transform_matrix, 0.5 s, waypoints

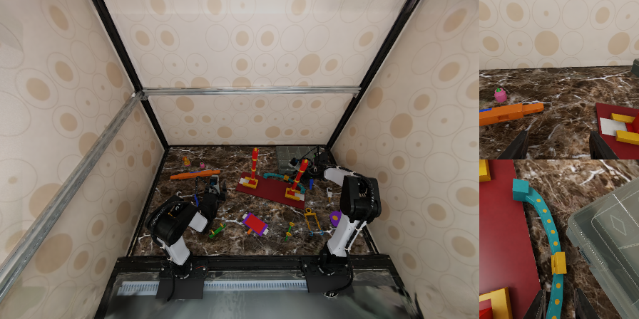R 441 -256 77, 44 49 -75, 82 -57 11, 24. L 367 165 129, 98 -15 -14, -15 -99 3, 53. Camera -126 71 897, 65 -2 -76, -2 -100 0
right matrix: 0.371 0.817 0.441 0.441 0.660 -0.566 0.493 -0.256 0.653 0.108 -0.750 0.077; gripper: 0.024
left matrix: 0.140 -0.151 0.979 0.367 0.010 -0.988 -0.154 0.165 0.990 0.031 -0.137 0.129; gripper: 0.053

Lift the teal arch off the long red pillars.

right matrix: 0.375 0.819 0.433 0.441 0.661 -0.564 0.494 -0.256 0.650 0.101 -0.754 0.077
left matrix: 0.167 -0.149 0.975 0.390 -0.010 -0.989 -0.149 0.163 0.986 0.015 -0.166 0.121; gripper: 0.054
